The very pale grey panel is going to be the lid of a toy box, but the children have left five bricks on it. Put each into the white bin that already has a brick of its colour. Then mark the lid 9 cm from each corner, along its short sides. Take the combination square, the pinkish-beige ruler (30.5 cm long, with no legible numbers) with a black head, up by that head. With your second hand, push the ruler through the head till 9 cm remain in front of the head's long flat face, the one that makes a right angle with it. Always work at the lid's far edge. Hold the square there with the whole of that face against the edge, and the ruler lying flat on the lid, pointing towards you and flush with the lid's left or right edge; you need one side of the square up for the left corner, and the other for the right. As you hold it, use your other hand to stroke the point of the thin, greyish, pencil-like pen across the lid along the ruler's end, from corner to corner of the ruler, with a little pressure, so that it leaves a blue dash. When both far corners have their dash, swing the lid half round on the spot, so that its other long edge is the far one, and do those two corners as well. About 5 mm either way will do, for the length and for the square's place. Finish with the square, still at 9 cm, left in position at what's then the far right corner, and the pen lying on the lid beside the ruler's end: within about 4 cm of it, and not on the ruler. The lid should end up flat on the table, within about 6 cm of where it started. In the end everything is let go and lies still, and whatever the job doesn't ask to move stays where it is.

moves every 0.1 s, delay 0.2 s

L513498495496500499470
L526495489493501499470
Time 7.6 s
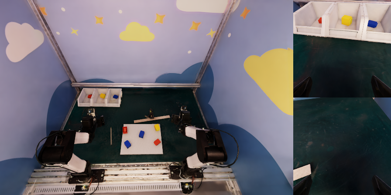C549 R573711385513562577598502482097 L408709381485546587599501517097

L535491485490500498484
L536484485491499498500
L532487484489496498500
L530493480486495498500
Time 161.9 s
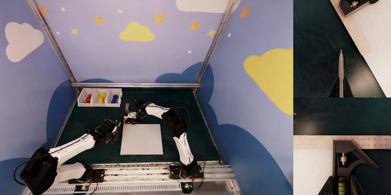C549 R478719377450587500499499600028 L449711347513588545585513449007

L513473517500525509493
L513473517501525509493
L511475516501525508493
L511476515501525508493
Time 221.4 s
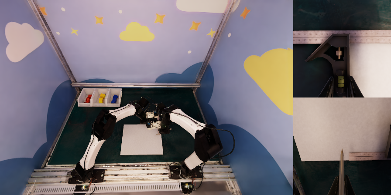C549 R531704346490599496502504600007 L513719377551586501501500400026

R507503511507497499493
R505502512507497500493
R505501513507497500493
R506502513507497500493
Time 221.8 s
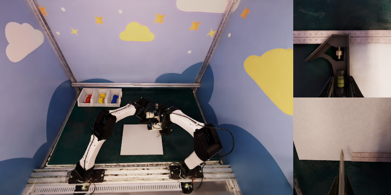C549 R533707346491599495500505600007 L513719377551586501501500400026

R505501512507497500493
R504499511507497500493
R502496511507498500493
R502494511507498500493
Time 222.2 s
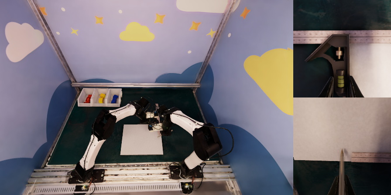C549 R535710346490599495500505600007 L513719377551586501501500400026

R502493510507498500493
R502493510506498499493
R502493509506498499493
R502493509506498499493
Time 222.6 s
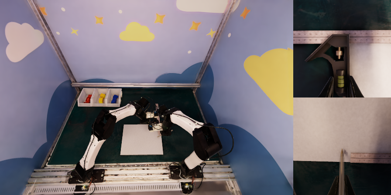C549 R534710347490599496500504600007 L513719377551586501501500400026

R503493509506499499493
R502493507505500499493
R501494505504500500493
R500496503
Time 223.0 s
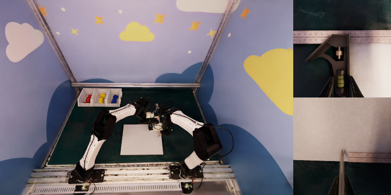C549 R535709348491600499498501600007 L513719377551586501501500400026

R499497502
R499499501
hold
hold
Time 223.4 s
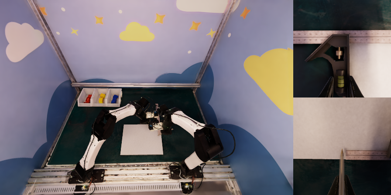C549 R535708349491600501498499600007 L513719377551586501501500400026

hold
R501503501
R502505502
R503507502
R503510501499500501493
R504512498498500500493
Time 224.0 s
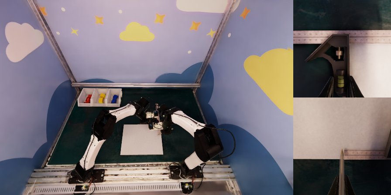C549 R535708350490599502498497600007 L513719377551586501501500400026

R505514495497500499493
R506514493496500498493
R506514492495500497493
R507514491494500496493
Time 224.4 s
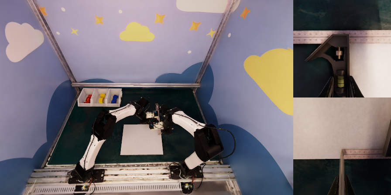C549 R536709351490599503499497600007 L513719377551586501501500400026

R508515490494500495493
R508515490494500495493
R507514490494500496493
R511514490494500496493
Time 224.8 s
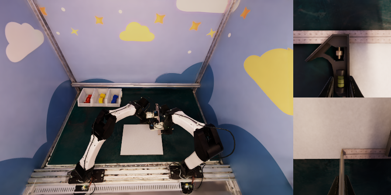C549 R537710351491600503499497600007 L513719377551586501501500400026

R515513490494500496493
R518513490494500496493
R521513490495500496493
R524512490495500495493 L500501498
R526511490496500494493 L500501497
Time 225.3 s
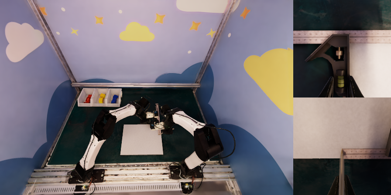C549 R537711351488599502499498600007 L513719377551586502502501400026

R527510490495500493493 L500501497
R523510488495499494493 L499501497
R522510488495499495493 L499501497
R521509487495499495493 L499501497
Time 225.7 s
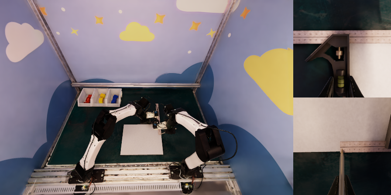C549 R542710352488599504500496600007 L513719377551586502502501400026

R519505487495499496493 L500501497
R513499488496498498493 L500501497
R510494489498498500493 L499501497
R508492490 L499501498
